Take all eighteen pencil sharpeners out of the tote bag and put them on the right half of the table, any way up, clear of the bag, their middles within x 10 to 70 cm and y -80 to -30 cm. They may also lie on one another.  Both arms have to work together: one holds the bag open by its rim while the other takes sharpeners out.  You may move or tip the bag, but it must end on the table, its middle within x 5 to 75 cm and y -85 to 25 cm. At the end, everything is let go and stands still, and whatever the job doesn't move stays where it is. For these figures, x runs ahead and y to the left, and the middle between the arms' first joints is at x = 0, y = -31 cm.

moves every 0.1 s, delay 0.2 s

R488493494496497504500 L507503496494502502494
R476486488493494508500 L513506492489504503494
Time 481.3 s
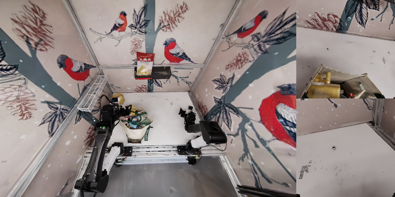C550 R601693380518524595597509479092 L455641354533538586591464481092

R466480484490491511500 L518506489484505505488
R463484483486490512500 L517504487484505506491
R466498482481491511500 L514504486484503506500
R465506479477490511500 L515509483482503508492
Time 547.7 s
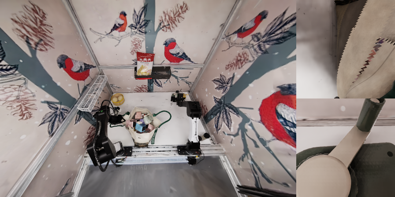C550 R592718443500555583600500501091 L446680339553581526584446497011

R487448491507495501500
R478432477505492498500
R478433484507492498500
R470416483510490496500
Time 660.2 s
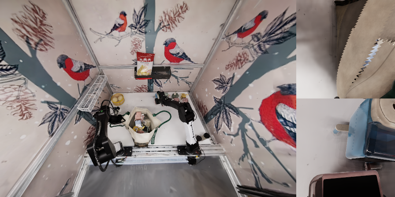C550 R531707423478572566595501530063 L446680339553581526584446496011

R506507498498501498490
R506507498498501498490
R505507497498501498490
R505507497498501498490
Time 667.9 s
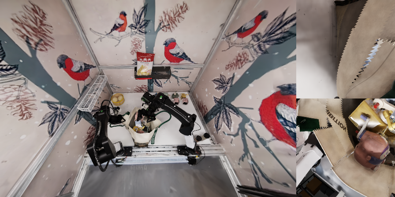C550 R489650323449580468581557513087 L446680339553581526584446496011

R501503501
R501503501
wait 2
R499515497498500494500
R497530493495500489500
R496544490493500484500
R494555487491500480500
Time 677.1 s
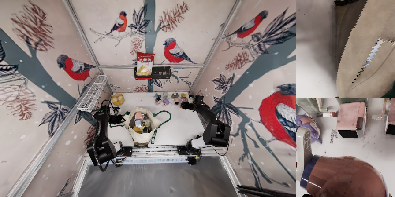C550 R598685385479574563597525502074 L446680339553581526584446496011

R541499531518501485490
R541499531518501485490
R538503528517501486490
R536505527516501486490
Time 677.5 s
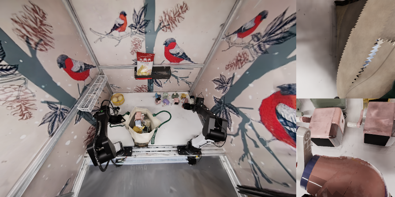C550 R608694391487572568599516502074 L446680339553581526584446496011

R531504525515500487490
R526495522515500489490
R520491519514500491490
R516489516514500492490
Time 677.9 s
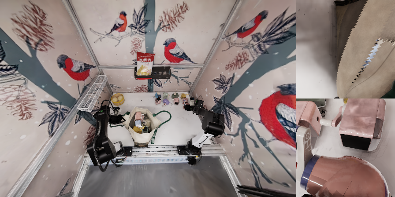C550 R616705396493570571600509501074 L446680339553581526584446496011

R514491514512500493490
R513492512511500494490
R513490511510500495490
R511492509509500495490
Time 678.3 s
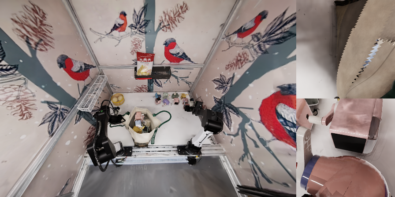C550 R618709398495568573600505502074 L446680339553581526584446496011

R510495506507500496490
R508498504506501497490
R508501502504501497490
R507502500503501498490
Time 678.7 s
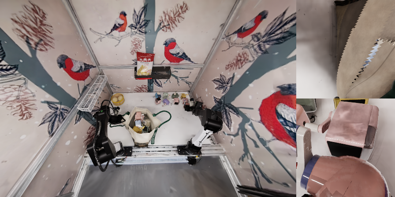C550 R619709400496564577600503503074 L446680339553581526584446496011

R507502499
R506502497
R506502496
R506502496
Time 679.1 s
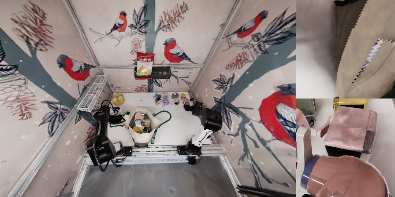C550 R620709401497561579600502503074 L446680339553581526584446496011

R506502496
R506502496
R505502496
R505502497
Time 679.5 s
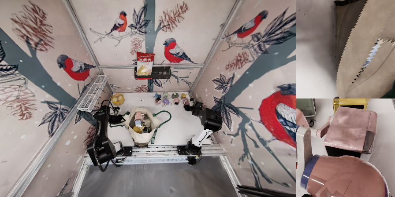C550 R620709401497561579600502503074 L446680339553581526584446496011

R503502497
R503502498
R501502498
R501502498
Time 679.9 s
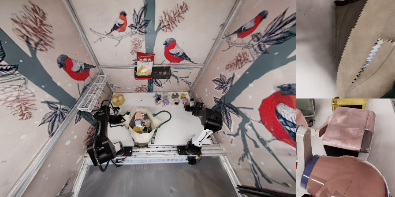C550 R620709401497560580600501503074 L446680339553581526584446496011

R501502498
R501502498
R501502498
R501502498
R501502498
R501502498
R501502498
R501502498
R501501499
R501501499
R501501499
R501501499
R501501499
R500495500499500500517
R500489501500500500517
R500486501501500500516
R496475510507497499500
R493456509510496499500
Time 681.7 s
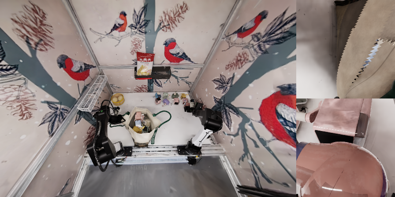C550 R622713397500567575600501499090 L446680339553581526584446496011

R492440504512495499500
R481422496512494501500
R470413490511493504500
R470433495510492505500
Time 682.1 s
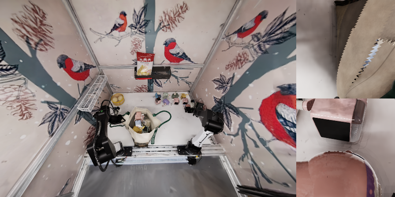C550 R622710393501570572600501498091 L446680339553581526584446496011

R458444492506491509500
R444450490502489513500
R430441487501487515500
R446441496506489512500
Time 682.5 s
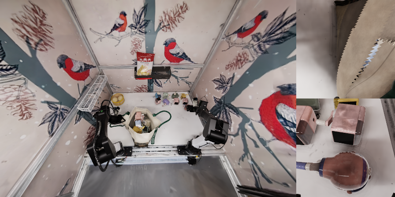C550 R617695386499570572600503499091 L446680339553581526584446496011

R447438496506489512500
R443441490503489513500
R433434485501487515500
R445440492505488513500
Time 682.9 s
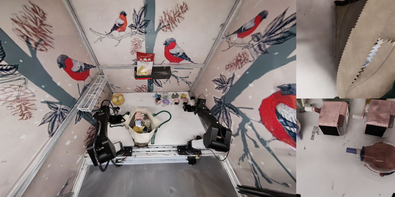C550 R603685380488574566599511505091 L446680339553581526584446496011

R447441489504489513500
R442444484500488514500
R450450489502489512500
R445442487503487513500
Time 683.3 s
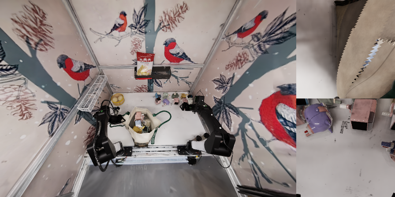C550 R590674374478577559597519512091 L446680339553581526584446496011

R442440481501487514500
R451447487502489512500
R451451487503488512500
R455460486500489512500
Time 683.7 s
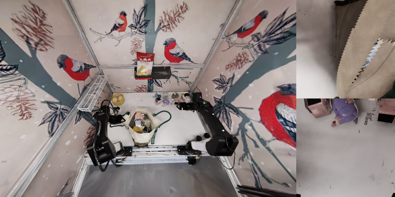C550 R577664368469580551595525519091 L446680339553581526584446496011

R451459485499488512500
R445457485500486512500
R444461483499486512500
R445464481498486512500
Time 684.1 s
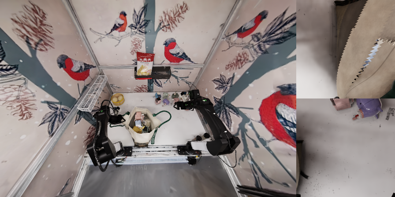C550 R567657363462582543592529525091 L446680339553581526584446496011

R444468481497486512500
R444471480497485512500
R443473479497485512500
R443475479497485512500
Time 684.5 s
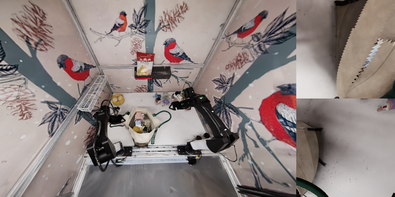C550 R554653357456584531588533534091 L446680339553581526584446496011

R443477479497486512500
R443478479496486512500
R443479478496487512500
R442479478496487512500
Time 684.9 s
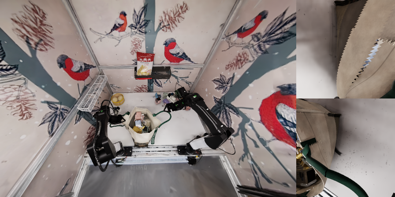C550 R541653350453586517583537542091 L446680339553581526584446496011

R442479477496487512500
R442479477495488511500
R442479476495488511500
R442480475494489510500
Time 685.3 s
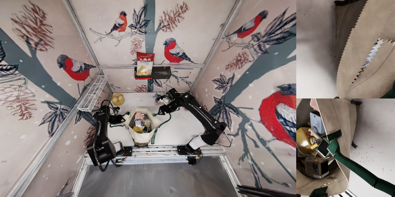C550 R528654344453588505578539549091 L446680339553581526584446496011

R443480473494490510500
R443481473493490509500
R446481473493491509500
R457481479494493510500
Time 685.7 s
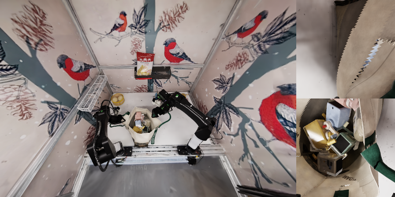C550 R515654337455589494574541554091 L446680339553581526584446496011

R462481479495495510500
R465480480495495510500
R463479480496495510500
R465481481496495510500
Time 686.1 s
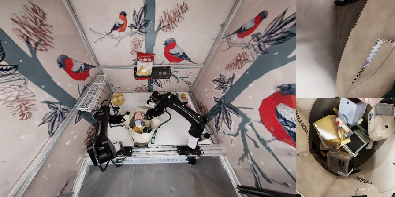C550 R506655333458590488572541556091 L446680339553581526584446496011

R469483482495496510500
R473482484496496510500
R473481484496496510500
R473481484496496511500
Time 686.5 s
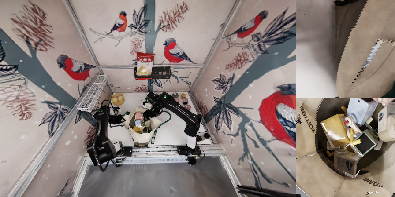C550 R500655330460590485571542557091 L446680339553581526584446496011

R473482484496496511500
R476482485496497511500
R477481486497497511500
R477481486497497511500
